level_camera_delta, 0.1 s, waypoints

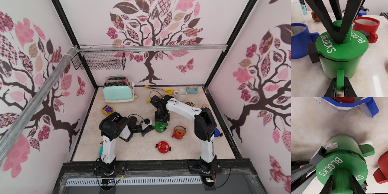R 106 787 417, -3 100 -5, 99 2 -14, 28. L 44 848 404, 93 30 21, 22 0 -98, 10. Camera 879, -1 76 65, 100 1 0

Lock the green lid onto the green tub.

R499509499499531498472 L500500500499500500490
